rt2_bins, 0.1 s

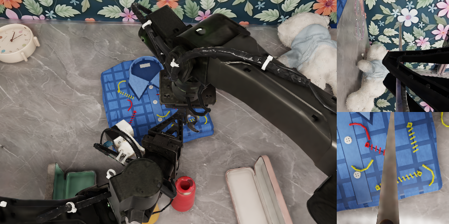R 362 -41 166, 31 1 -95, 1 -100 -1, 32. L 300 -25 168, 91 -39 -11, 12 0 99, 33. Camera 1 -3 702, 52 -1 -85, 0 -100 1

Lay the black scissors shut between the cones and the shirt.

0 128 129 128 129 127 131 255 118 136 124 141 131 119 162
